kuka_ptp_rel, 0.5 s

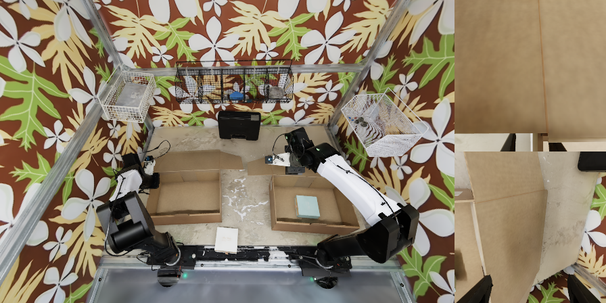R joints 25 83 77 -54 13 -69, 340 -186 209, 51 0 -86, 86 0 51, 70. L joints 28 87 55 -38 8 22, 298 434 81, 35 2 -94, 6 -100 0, 31. Camera -103 47 878, 59 4 -80, 2 -100 -4

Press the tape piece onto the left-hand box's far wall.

R: PTP_REL {A1 3.16, A2 5.79, A3 1.29, A4 14.72, A5 5.67, A6 -1.35}
R: GRIP(70.1)
L: PTP_REL {A1 0.05, A2 0.17, A3 0.15, A4 -0.17, A5 0.08, A6 -0.04}
L: GRIP(1.8)
